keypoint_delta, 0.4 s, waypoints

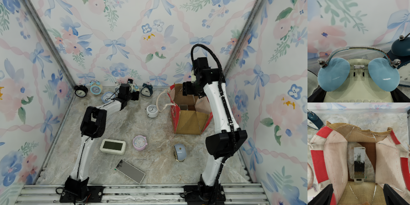R 210 586 544, -1 88 47, 100 2 0, 78. L -148 824 773, 22 47 85, 97 -1 -25, 83. Camera 877, 1 78 63, 100 -1 0

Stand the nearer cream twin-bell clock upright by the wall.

R447487396484510466488502510 L501486501484505502512503494
